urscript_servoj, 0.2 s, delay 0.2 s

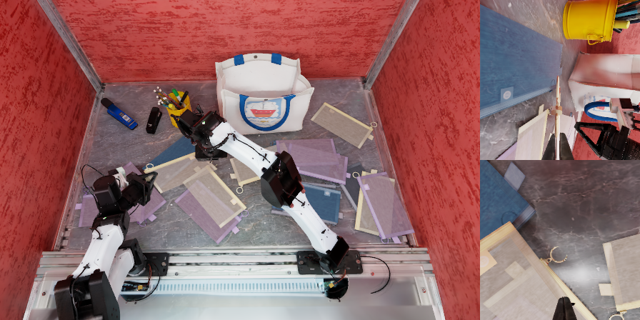R joints 49 140 136 -78 6 47, 343 65 85, 18 1 -98, 3 -100 -1, 0. L joints 12 48 9 10 36 -72, 268 260 98, 80 -43 -41, 37 -19 91, 3. Camera -142 -30 982, 47 0 -88, -1 -100 -1
servoj([0.8601, 2.4422, 2.3672, -1.3652, 0.1108, 0.8244]) # right
rq_move(255) # right
servoj([0.2109, 0.8399, 0.1539, 0.1756, 0.6355, -1.2590]) # left
rq_move(247) # left

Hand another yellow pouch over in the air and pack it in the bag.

servoj([0.8598, 2.4529, 2.3683, -1.3657, 0.1061, 0.8339]) # right
servoj([0.2147, 0.8317, 0.1697, 0.1827, 0.6337, -1.2681]) # left
rq_move(255) # left
